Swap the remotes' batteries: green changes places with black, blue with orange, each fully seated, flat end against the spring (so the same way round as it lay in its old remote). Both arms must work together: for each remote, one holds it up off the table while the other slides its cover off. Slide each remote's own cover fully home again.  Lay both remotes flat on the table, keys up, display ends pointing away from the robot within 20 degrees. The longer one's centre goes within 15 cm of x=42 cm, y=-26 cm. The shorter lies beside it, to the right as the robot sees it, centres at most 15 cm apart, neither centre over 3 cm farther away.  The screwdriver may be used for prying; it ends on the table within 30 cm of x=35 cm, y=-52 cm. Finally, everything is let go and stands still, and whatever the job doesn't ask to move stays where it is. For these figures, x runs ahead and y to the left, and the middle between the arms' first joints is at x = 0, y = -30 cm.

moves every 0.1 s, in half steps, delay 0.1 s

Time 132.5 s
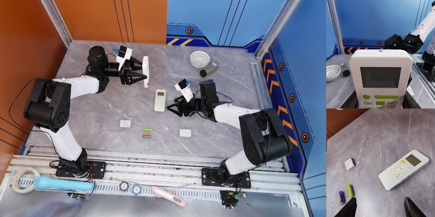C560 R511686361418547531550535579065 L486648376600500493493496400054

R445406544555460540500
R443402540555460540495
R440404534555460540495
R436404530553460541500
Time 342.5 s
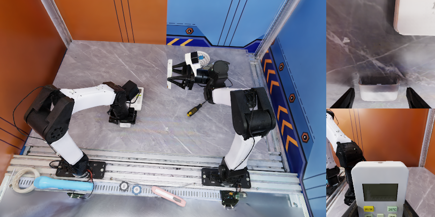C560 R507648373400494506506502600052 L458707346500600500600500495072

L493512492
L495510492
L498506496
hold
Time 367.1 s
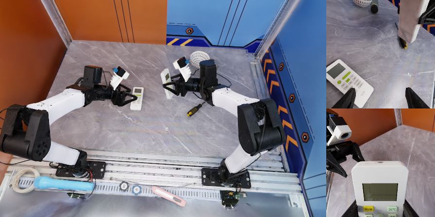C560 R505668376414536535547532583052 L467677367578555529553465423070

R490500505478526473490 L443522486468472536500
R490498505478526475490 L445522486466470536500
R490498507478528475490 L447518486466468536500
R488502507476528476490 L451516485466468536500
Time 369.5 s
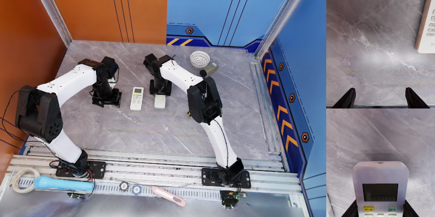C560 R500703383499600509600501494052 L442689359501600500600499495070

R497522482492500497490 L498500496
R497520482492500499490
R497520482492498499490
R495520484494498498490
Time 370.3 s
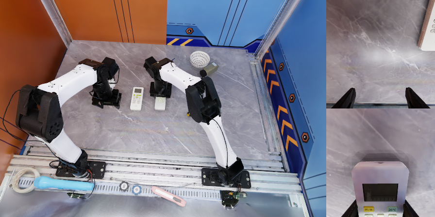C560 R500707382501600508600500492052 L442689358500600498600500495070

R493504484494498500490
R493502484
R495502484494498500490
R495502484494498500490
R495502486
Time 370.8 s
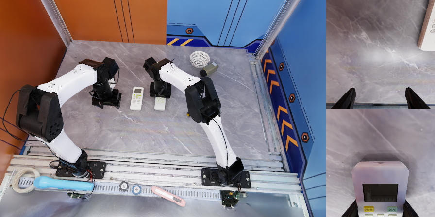C560 R500708382501600508600500492052 L442689358500600498600500495070

R497502488
R499500492
R502500496
hold
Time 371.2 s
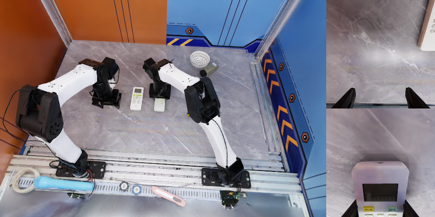C560 R499708381501600506600500493052 L442689358500600498600500495070

hold
R500498498500500500524
R500498498500500500524
R502498500500500500521
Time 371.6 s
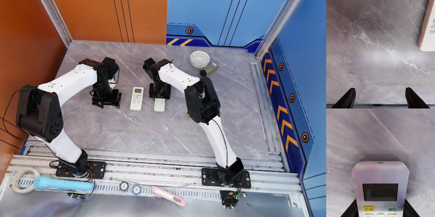C560 R499708380501600506600500493064 L442689358500600498600500495070

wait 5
R500496502
R500494502
R500480502
R500468502
R500442502
R496416506
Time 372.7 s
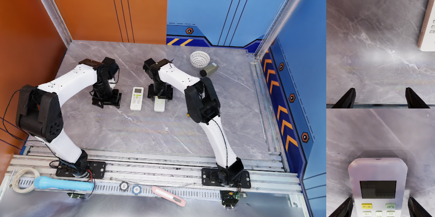C560 R500708379501600504600499493075 L442689358500600498600500495070

R511396491
R530392470
R541412453
R537426457
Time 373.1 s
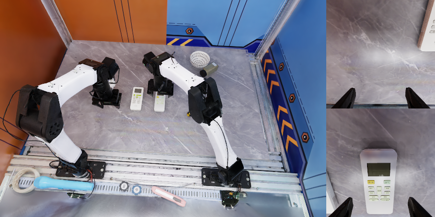C560 R500697378501600505600500493075 L442689358500600498600500495070

R532446468
R525464478
R521472483
R517470489
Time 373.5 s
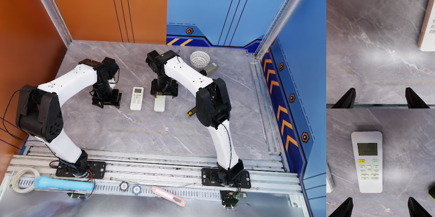C560 R504691372501600504600499493075 L442689358500600498600500495070

R517466491
R516464493506500504500
R518464493506500504500
R514468497506498504500
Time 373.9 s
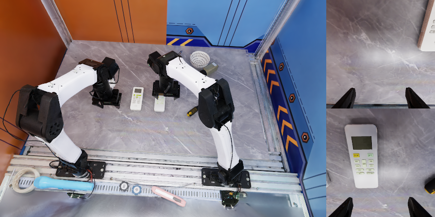C560 R507689370502600503600498493075 L442689358500600498600500495070

R510472501506498502500
R506476504506498502500
R504478504506498502500
R504478504506498502500
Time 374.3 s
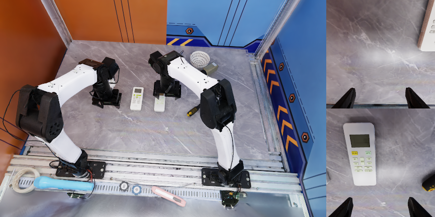C560 R507688369502600503600499493075 L442689358500600498600500495070

R504478504
R504480504
R504484504
R504492502
hold
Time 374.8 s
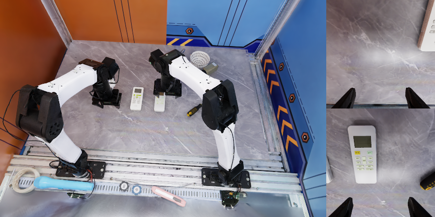C560 R508685370501600506600500494075 L442689358500600498600500495070

hold
hold
hold
hold
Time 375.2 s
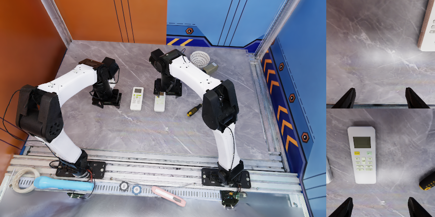C560 R508685370501600506600500494075 L442689358500600498600500495070

hold
hold
hold
hold
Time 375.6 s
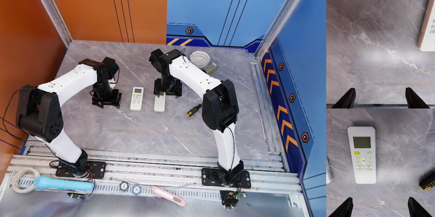C560 R508685370501600506600500494075 L442689358500600498600500495070

hold
hold
hold
hold
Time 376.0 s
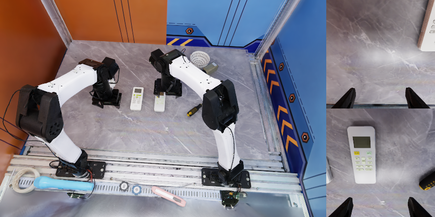C560 R508685370501600506600499494075 L442689358500600498600500495070

done
